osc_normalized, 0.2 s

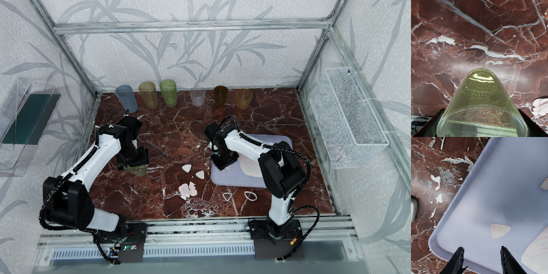R 263 -116 52, -3 -2 -100, 50 -86 0, 41. L 240 243 122, -1 0 -100, 22 -98 0, 72. Camera -132 -36 963, 51 0 -86, -2 -100 -1

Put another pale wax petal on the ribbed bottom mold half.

[0.044, -0.066, -0.054, 0.003, -0.001, 0.012, 0.11, 0.000, 0.000, 0.000, 0.000, 0.000, 0.000, -0.09]
